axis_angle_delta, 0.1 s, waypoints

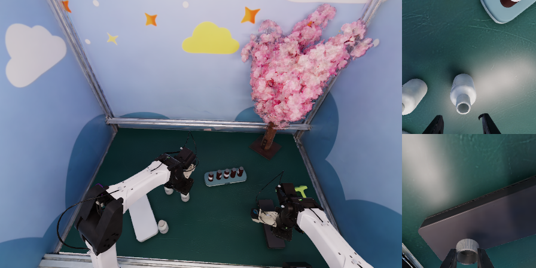R 166 -299 65, 3 1 -100, 93 -37 3, 22. L 325 73 101, 16 -11 -98, -46 -89 3, 42. Camera -56 -1 860, 68 0 -73, -1 -100 0

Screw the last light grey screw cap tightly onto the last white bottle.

right position: 4.4 2.9 0.7; rotation: 0.57 -0.63 -0.52 12.4; gripper: 0.0
left position: 0.0 0.4 3.9; rotation: -0.68 -0.04 0.73 14.1; gripper: 4.2
